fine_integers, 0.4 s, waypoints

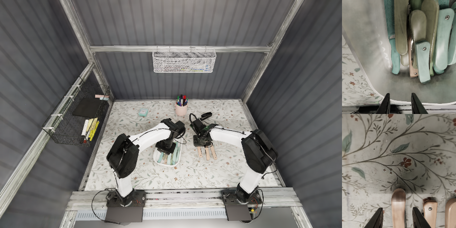R 308 -124 46, 27 -1 -96, 0 -100 1, 35. L 222 108 105, -4 18 -98, -36 -92 -16, 25. Camera -129 68 880, 64 -1 -77, -2 -100 0
30767,-12353,4561,31000,-3,4220,3529,22216,10768,10463,-29182,5313,1004,2532

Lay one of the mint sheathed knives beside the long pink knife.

30435,-12529,8569,30996,-16,4652,3650,22101,11280,10612,-29009,5021,1185,2528
